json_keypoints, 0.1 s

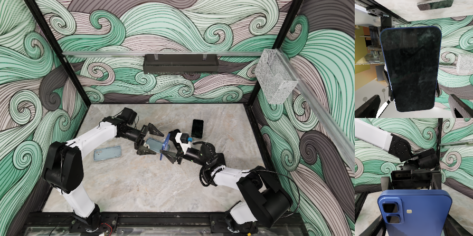R 260 -11 240, 35 93 10, 94 -35 -3, 71. L 272 27 230, -29 -94 -18, 96 -29 1, 93. Camera -133 -63 885, 65 0 -76, 0 -100 0
{"right": {"points": [218.4, -122.7, 228.2, 217.8, 4.9, 241.4, 302.9, -26.7, 238.8]}, "left": {"points": [306.0, 140.3, 251.8, 325.7, 11.0, 230.1, 217.9, 43.9, 229.2]}}

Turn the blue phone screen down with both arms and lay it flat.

{"right": {"points": [207.6, -130.0, 235.1, 216.0, -4.6, 245.2, 287.8, -32.6, 234.2]}, "left": {"points": [303.8, 175.5, 251.7, 338.5, 49.0, 232.1, 228.8, 71.7, 217.2]}}
